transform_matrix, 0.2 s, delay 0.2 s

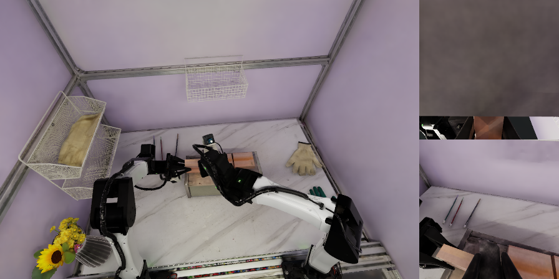R 373 44 270, 87 25 -42, 28 -96 0, 22. L 381 123 177, -5 -100 -1, 100 -5 -2, 20. Camera -50 55 882, 63 -4 -78, -8 -100 -2
right matrix: 0.401 0.279 0.872 0.373 0.120 -0.960 0.252 0.044 0.908 0.004 -0.419 0.270; gripper: 0.022
left matrix: -0.018 0.999 -0.047 0.381 0.008 -0.047 -0.999 0.123 -1.000 -0.018 -0.007 0.177; gripper: 0.020

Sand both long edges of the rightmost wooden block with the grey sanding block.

right matrix: 0.422 0.268 0.866 0.375 0.131 -0.963 0.234 0.050 0.897 0.015 -0.441 0.240; gripper: 0.000
left matrix: -0.008 0.999 -0.033 0.384 0.052 -0.032 -0.998 0.121 -0.999 -0.010 -0.052 0.175; gripper: 0.000
